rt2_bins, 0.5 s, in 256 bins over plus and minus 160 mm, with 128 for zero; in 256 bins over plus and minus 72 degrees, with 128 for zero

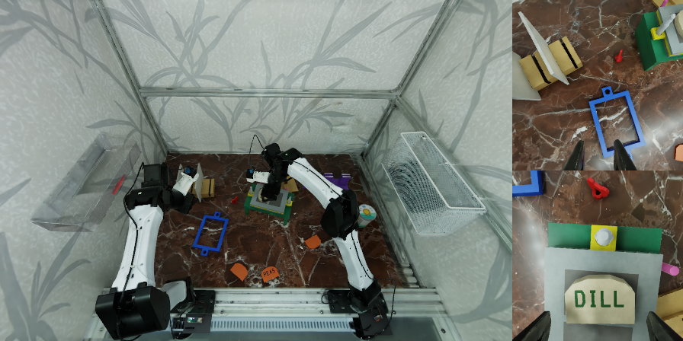R 390 12 134, 5 31 -95, 97 -22 -3, 80. L 288 294 232, 51 -25 -82, -44 -90 0, 25. Camera -115 62 886, 64 -1 -77, 0 -100 1

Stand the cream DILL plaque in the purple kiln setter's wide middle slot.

0 128 129 122 128 128 130 39 128 128 128 128 128 128 188
